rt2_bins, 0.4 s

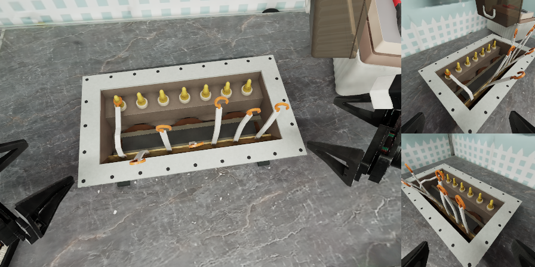R 268 -196 208, 62 70 -35, 74 -67 -1, 93. L 235 235 212, 73 -60 -34, -63 -77 0, 93. Camera 102 23 565, 42 -5 -91, -9 -100 1

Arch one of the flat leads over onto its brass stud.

0 128 128 128 128 128 128 0 115 96 107 130 113 161 103
